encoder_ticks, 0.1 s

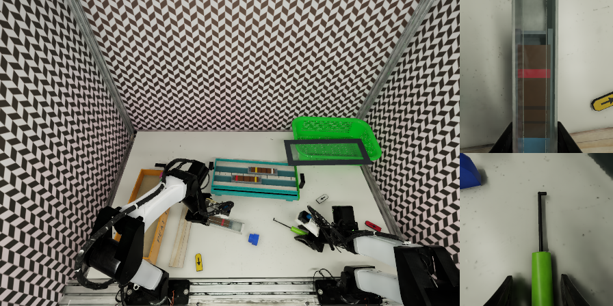R joints 2 69 10 -2 -39 -48, 194 -191 14, 34 64 -69, 87 -48 -2, 43. L joints -23 86 57 -57 19 78, 218 152 95, -8 -32 -94, -97 23 0, 36. Camera -129 80 883, 63 -1 -77, -1 -100 1
2067,2835,2157,2028,1600,1497,43,1782,3021,2696,1399,2268,2940,36

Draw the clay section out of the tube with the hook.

2071,2845,2156,2061,1601,1494,42,1782,3021,2696,1399,2268,2940,25
